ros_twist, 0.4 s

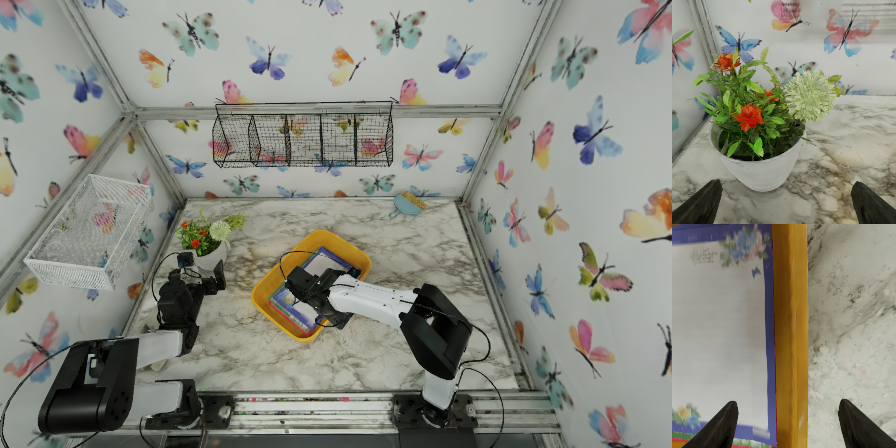R 243 -54 90, 34 -11 -93, -62 -77 -14, 76. L 349 322 146, 98 7 -21, 7 -100 -2, 94. Camera -120 -65 901, 63 0 -77, -1 -100 -1

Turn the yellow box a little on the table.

right_twist: {linear: {x: 0.001, y: 0.000, z: -0.033}, angular: {x: 0.02, y: 0.00, z: 0.00}}
right_gripper: {position: 0.075}
left_twist: {linear: {x: 0.000, y: 0.000, z: 0.000}, angular: {x: 0.00, y: 0.00, z: 0.00}}
left_gripper: {position: 0.094}
